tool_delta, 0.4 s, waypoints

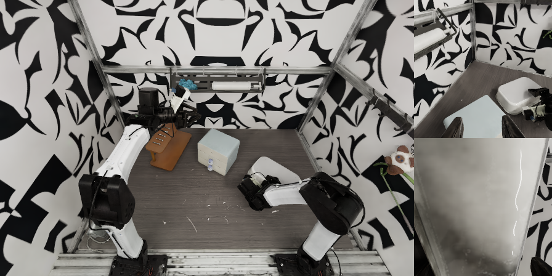R 326 772 430, 62 45 64, 30 -89 33, 87. L -34 439 557, 91 18 37, 38 -2 -93, 34. Camera 820, 2 72 69, 100 -2 0

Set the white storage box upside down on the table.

R501498462504502499501 L500500500501500500501
